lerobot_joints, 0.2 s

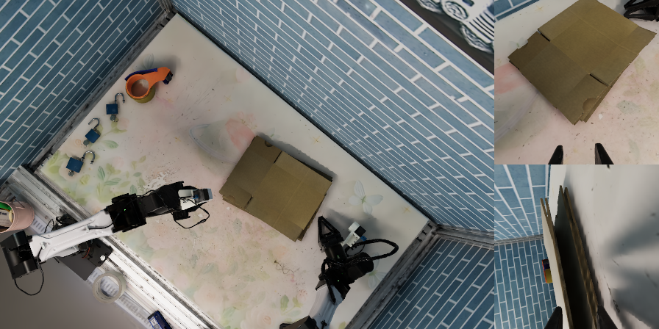R joints -12 137 82 14 -65 52, 530 -268 29, 50 82 -29, -17 -24 -96, 24. L joints -29 87 64 -19 8 7, 365 71 179, 56 -48 -67, -65 -76 1, 24. Camera 445 -27 1355, 6 5 -100, 62 -79 0
{"right_j1.pos": -12.3, "right_j2.pos": 137.3, "right_j3.pos": 81.6, "right_j4.pos": 13.5, "right_j5.pos": -65.1, "right_j6.pos": 51.6, "right_grip.pos": 26, "left_j1.pos": -29.2, "left_j2.pos": 87.0, "left_j3.pos": 63.6, "left_j4.pos": -18.8, "left_j5.pos": 8.4, "left_j6.pos": 6.8, "left_grip.pos": 26}

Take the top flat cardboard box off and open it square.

{"right_j1.pos": -11.6, "right_j2.pos": 135.3, "right_j3.pos": 80.0, "right_j4.pos": 15.5, "right_j5.pos": -64.4, "right_j6.pos": 53.0, "right_grip.pos": 26, "left_j1.pos": -29.2, "left_j2.pos": 87.0, "left_j3.pos": 63.6, "left_j4.pos": -18.8, "left_j5.pos": 8.4, "left_j6.pos": 6.8, "left_grip.pos": 26}
